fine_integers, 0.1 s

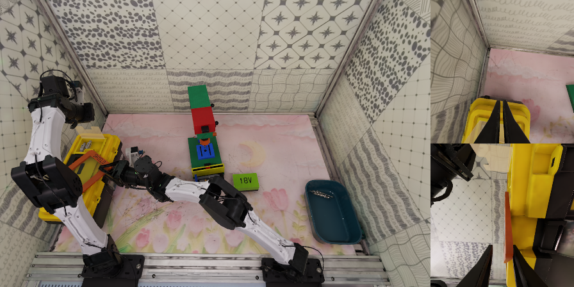R 274 357 191, 17 98 2, 1 2 -100, 33. L 485 460 253, 61 8 -79, 14 -99 0, 6. Camera -120 -50 883, 60 2 -80, 2 -100 0
27432,35671,19105,-15430,1284,-1458,3263,48522,46029,25311,-29210,-1999,-10102,595

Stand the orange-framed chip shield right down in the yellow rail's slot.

27255,35960,18459,-15667,1341,-1412,3324,48519,46028,25301,-29212,-1999,-10098,496
